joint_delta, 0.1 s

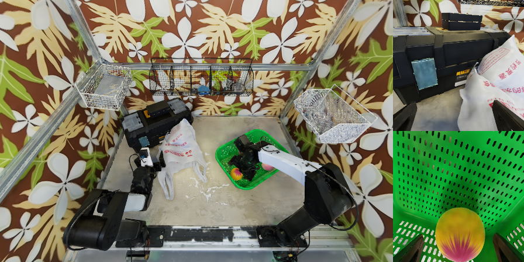R joints 25 97 64 -51 -5 66, 278 -156 59, 5 12 -99, -64 -76 -13, 85. L joints -7 83 8 68 -9 -4, 347 292 131, 99 4 -13, 5 -100 5, 92. Camera -50 65 802, 63 0 -77, 0 -100 0

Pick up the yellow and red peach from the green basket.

R504511473541501497499
